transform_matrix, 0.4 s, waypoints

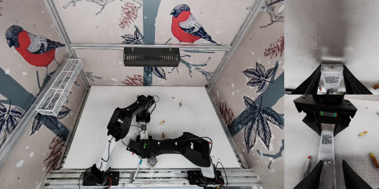R 242 50 36, 78 -6 -62, -3 -100 6, 46. L 352 64 16, -11 5 -99, -1 -100 -5, 49. Camera -99 85 884, 64 -2 -76, -1 -100 2
right matrix: 0.626 -0.029 0.779 0.242 0.026 -0.998 -0.058 0.050 0.779 0.056 -0.624 0.036; gripper: 0.046
left matrix: 0.994 -0.009 -0.112 0.352 -0.003 -0.999 0.053 0.064 -0.112 -0.052 -0.992 0.016; gripper: 0.049

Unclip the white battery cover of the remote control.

right matrix: 0.628 -0.027 0.778 0.235 -0.001 -0.999 -0.034 0.066 0.778 0.021 -0.628 0.040; gripper: 0.012
left matrix: 0.993 -0.007 -0.117 0.351 -0.004 -0.999 0.032 0.059 -0.117 -0.031 -0.993 0.011; gripper: 0.006
